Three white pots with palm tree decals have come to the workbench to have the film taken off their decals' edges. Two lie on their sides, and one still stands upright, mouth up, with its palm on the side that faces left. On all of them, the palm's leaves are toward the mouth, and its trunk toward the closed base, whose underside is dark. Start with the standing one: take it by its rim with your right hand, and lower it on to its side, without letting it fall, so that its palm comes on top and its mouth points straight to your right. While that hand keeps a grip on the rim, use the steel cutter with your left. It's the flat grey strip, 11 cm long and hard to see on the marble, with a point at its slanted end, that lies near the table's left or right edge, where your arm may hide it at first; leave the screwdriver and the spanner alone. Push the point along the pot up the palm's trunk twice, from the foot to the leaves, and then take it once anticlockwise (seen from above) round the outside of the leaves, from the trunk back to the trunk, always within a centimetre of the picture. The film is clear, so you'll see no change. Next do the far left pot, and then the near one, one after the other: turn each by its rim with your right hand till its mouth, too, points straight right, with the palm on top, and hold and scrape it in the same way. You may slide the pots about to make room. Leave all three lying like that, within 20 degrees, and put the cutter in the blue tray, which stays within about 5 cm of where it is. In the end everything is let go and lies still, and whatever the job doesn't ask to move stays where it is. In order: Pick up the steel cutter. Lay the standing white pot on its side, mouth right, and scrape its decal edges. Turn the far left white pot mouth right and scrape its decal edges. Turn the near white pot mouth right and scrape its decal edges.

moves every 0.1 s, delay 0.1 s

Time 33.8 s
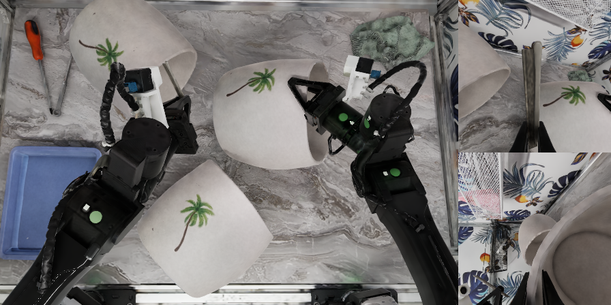C581 R534662309431523568525596492013 L488652297531552580591460491011

R491470498518490520490 L509499508499498498490
R492471497518490519490 L508501507
R493471497518491519490 L507502507
R495471496518491518490 L507502508499498498490
R496471495518492517490 L506501509499498498490
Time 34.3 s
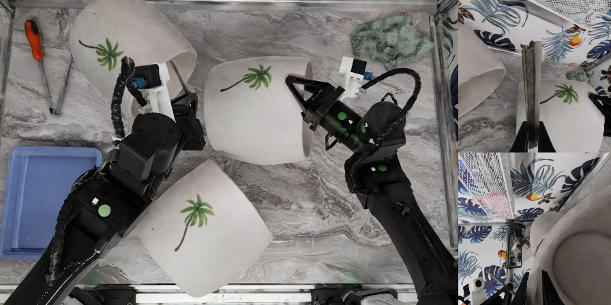C581 R533665311426510566510599495013 L491653298532552579591459491011

R497470494518492517490 L507500509499498498490
R498470494519493516490 L507499509
R498469493519493515490 L508500508
R499468491519494514490 L508501508499498498490
R500469490519495512490 L508501508
